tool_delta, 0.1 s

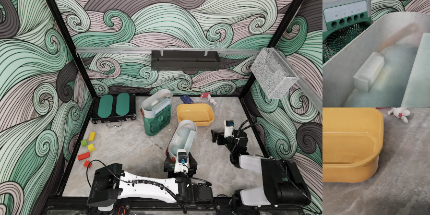R 356 795 495, -10 41 90, 99 3 10, 93. L 82 663 287, 1 19 98, 100 1 -1, 89. Camera 884, 1 76 65, 100 -1 0

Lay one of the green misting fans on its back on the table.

R506466475528501491500 L500479501477498504494
